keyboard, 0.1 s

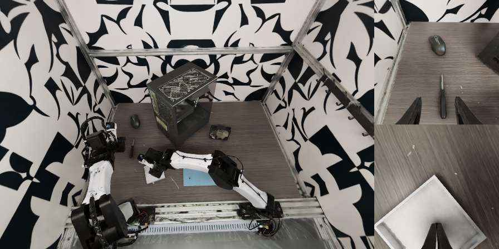R -171 865 325, -39 91 13, 35 1 94, 3. L -345 713 431, -3 59 81, 100 0 4, 45. Camera 887, 1 80 60, 100 -1 0

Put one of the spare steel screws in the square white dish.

R> x3
